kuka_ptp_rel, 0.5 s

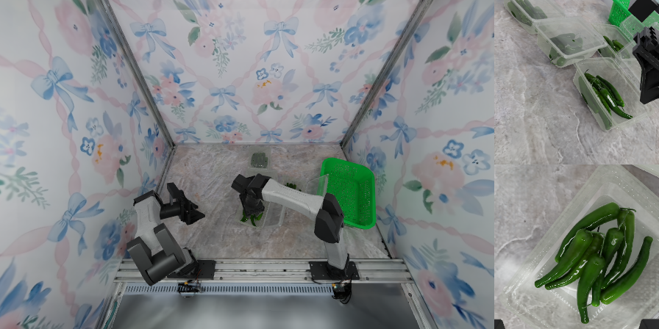R joints 58 117 104 -67 3 37, 198 40 95, 14 11 -98, 35 -94 -6, 33. L joints 35 76 49 -75 65 78, 204 281 128, 45 -79 -41, -70 -60 39, 74. Camera -126 59 886, 62 1 -78, 1 -100 -1

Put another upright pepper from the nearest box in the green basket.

R: PTP_REL {A1 -1.66, A2 1.76, A3 0.24, A4 0.79, A5 -2.71, A6 -4.50}
R: GRIP(34.1)
